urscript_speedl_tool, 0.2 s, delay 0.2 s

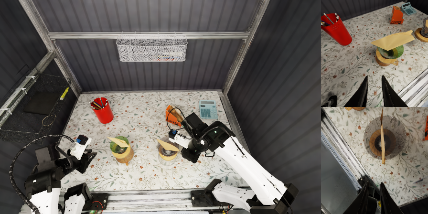R 108 661 272, -26 96 10, 53 5 85, 23. L -322 681 285, 38 64 67, 87 0 -49, 28. Camera 884, -1 77 63, 100 1 0

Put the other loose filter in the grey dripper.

speedl(in_tool([-0.026, -0.015, -0.009, 0.00, 0.05, 0.01]), a=5) # right
rq_move(190) # right
speedl(in_tool([0.000, 0.000, 0.000, 0.00, 0.00, 0.00]), a=5) # left
rq_move(181) # left
